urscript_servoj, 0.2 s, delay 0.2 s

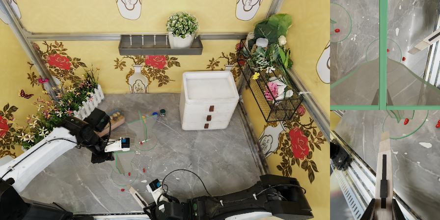R joints 89 63 18 2 16 53, 51 -16 76, 29 70 -65, 58 -67 -47, 25. L joints -30 82 70 -69 15 54, 221 134 169, 1 -30 -95, -99 -10 2, 5. Camera -138 -71 894, 64 -2 -76, -2 -100 1
servoj([1.5575, 1.0939, 0.3080, 0.0399, 0.2825, 0.9293]) # right
rq_move(188) # right
servoj([-0.5161, 1.4385, 1.2280, -1.2070, 0.2609, 0.9426]) # left
rq_move(242) # left

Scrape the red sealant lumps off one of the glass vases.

rq_move(255) # right
servoj([-0.5145, 1.4239, 1.2219, -1.1899, 0.2617, 0.9348]) # left
rq_move(255) # left
